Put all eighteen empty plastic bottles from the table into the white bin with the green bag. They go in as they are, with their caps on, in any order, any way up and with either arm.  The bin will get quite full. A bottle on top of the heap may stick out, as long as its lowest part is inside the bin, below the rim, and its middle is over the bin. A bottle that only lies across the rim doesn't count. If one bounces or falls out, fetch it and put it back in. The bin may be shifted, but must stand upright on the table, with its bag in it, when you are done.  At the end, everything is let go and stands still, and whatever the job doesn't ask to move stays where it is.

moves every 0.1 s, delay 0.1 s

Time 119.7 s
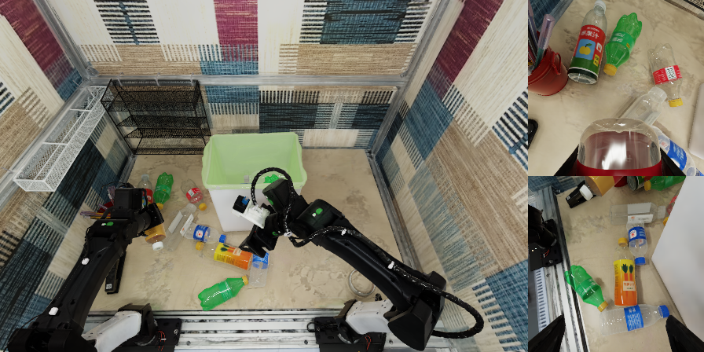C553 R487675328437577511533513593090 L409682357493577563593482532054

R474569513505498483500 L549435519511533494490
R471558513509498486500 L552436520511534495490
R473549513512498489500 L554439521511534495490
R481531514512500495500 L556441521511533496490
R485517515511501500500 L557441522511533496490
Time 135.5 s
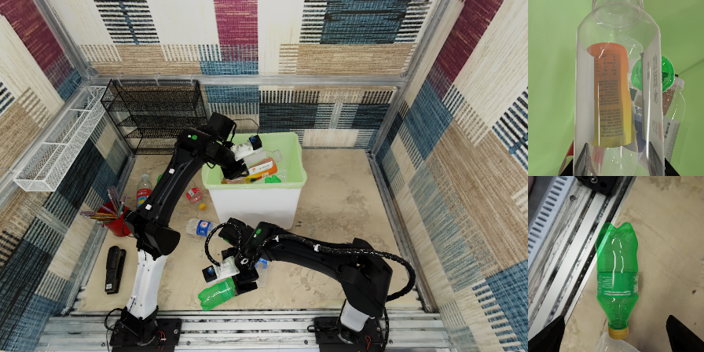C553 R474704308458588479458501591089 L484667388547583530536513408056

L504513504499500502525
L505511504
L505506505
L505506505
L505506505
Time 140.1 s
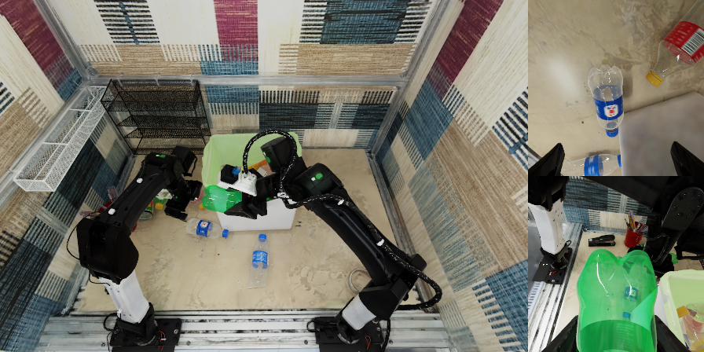C553 R478633342413548510506489599062 L437697363505600502529497596090

R509480579494523503490 L492515492497495506500
R508496584494521501490 L492509491497496504500
R508521581493516498490 L493507489496498504500
R508536577493511496490 L493506487495498504500
R507553562492502494490 L493505486495499504500
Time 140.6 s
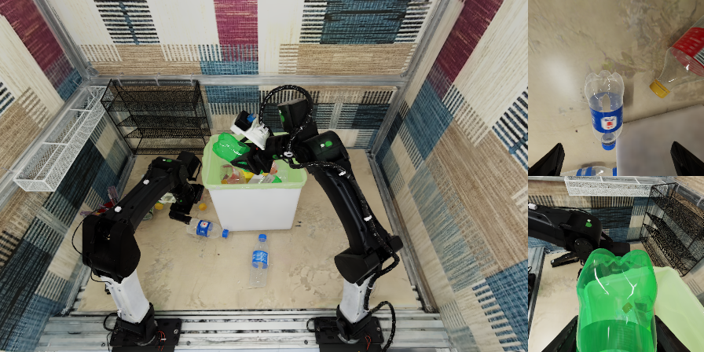C553 R483628371416546528529495595062 L437699364503600504525495597090

R505561549493494493490 L493505486494499504500
R503563529494487492490 L494504487495499503500
R501560514496483493490 L496501490496499502500
R501549501497483494490 L497501492497500501500
R501540495498484496490 L499499495
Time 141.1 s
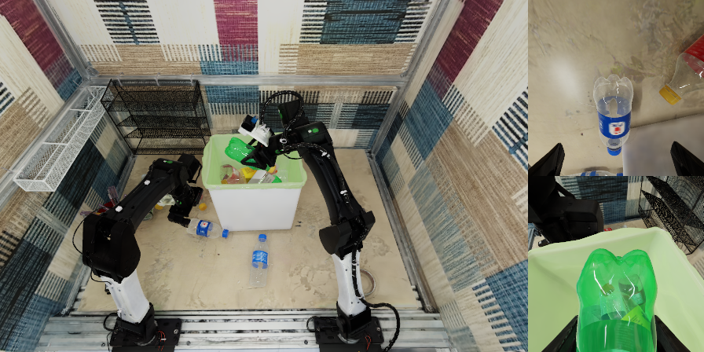C553 R486650383418556515519502598062 L435701361500600499524501597090

R500529496499487497490 L499499498
R500523499499491498490 L500498499
R500518503499494499532 L500498500
R500514503499497499532 L500498501
R500512505499498500526 L500498501
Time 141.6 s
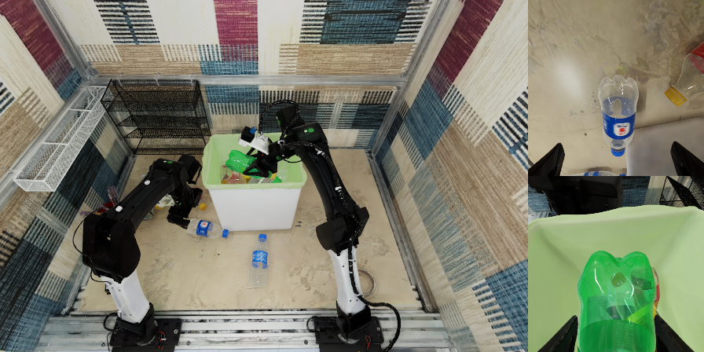C553 R486655380418558505508502600091 L435701361500600498524502597090

R500512507 L500498501
R500512507 L500498501
R500512507 L500498501
R499512506 L500498501
R499510505 L501498501
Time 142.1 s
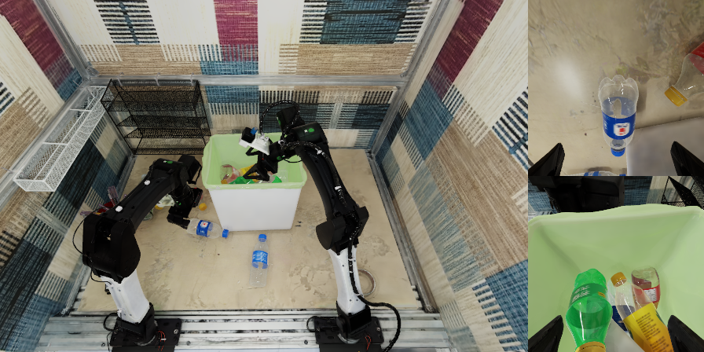C553 R486657381418558504507503600092 L435701361500600498524502597090

R499505503 L501498501
R499501501 L501498501
R500500501 L500498501
hold
hold
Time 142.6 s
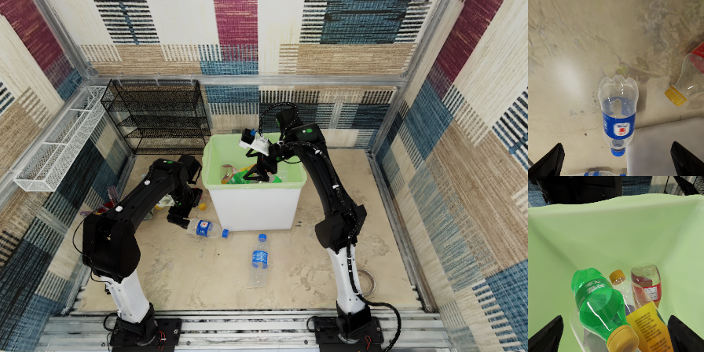C553 R486658382419558504507504600092 L435701361500600498524502597090

L501498501
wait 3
R500494502499503501500 L501508501
R501489504498506503500 L501516501
R503475505495514507500 L502534502501501500500
R505462506493522512500 L502550502500502500500
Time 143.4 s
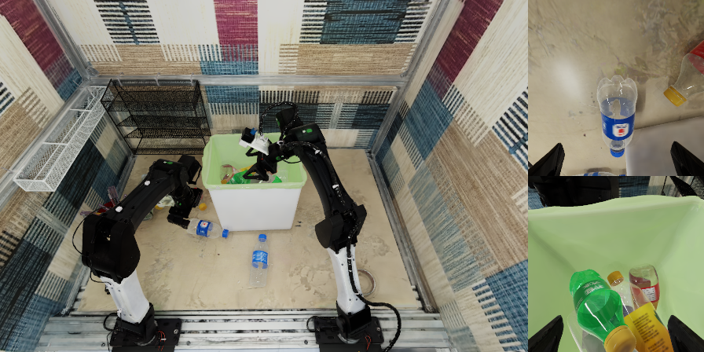C553 R486660383418557505511508599092 L435704360500600499524501597090

R508441493495526516500 L502558503
R508423484499528520500 L503559507
R508422465502527520500 L503550508
R508429453502527519500 L503543508
R505446437500524516500 L502531506501500500489
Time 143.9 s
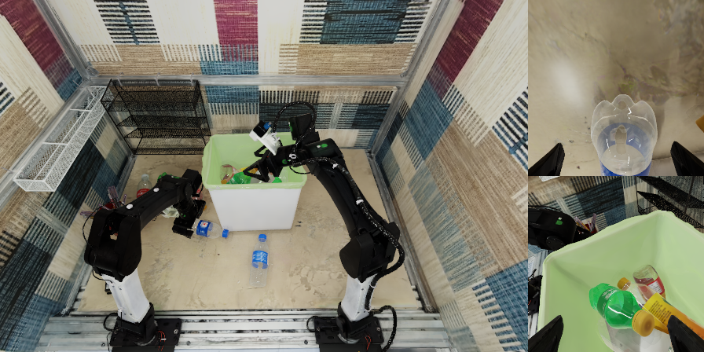C553 R490645371414545525537522590092 L435720360500600499526501597090

R504456430500522514500 L501524503500500500489
R508473434497522510500 L501522500498500501471
R511486439494523507500 L500521498497500501477
R512510453489526502500 L499519496496500501461
R513530462483529497500 L499516495496500501473
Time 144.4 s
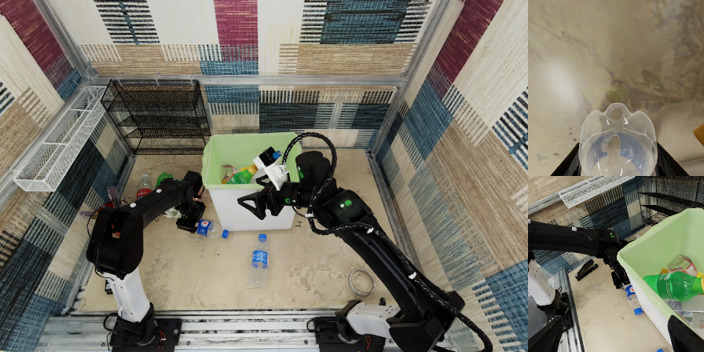C553 R490638338415539536549531581092 L435722362501600503526497597052

R513550475479533491500 L497510490496500501479
R514563483477536486500 L494505486496500501479
R517571489478539481500 L489487475500502500479
R520573492480541478500 L486469465504504499490
R520572494485543475500 L489451466515509497490
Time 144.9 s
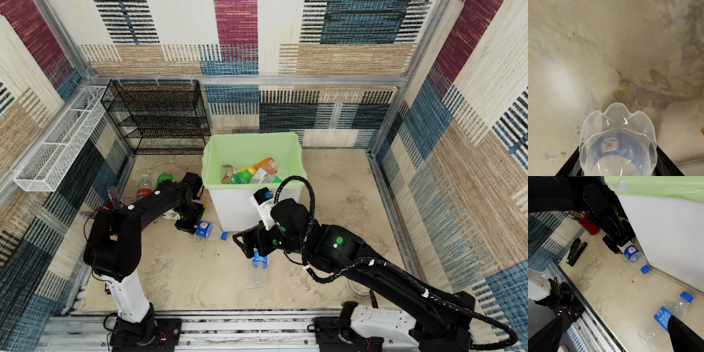C553 R489662323437565543576539552092 L434718357501600504528496596052

R521573495488543473500 L494443474525513495490
R522570495492543471500 L499449482530516494490
R523566497496542470500 L504455489533518494490
R523556500500537474500 L509457497535519495490
R520544503504532480500 L512454501536520495490
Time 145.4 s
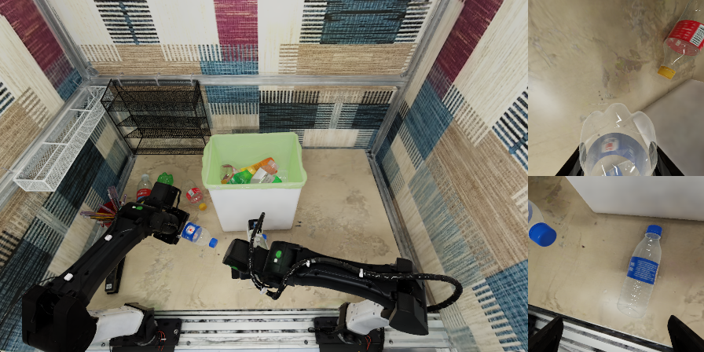C553 R491695317489590542599507510092 L431694346514590540541458581052

R517525508507523488500 L515447505538521495490
R513513510508516494500 L518442507539522495490
R509500510509509498500 L520437508539523497490
R508495509509505498500 L522432509539523498490
R508494508508503497500 L524427511539523500490
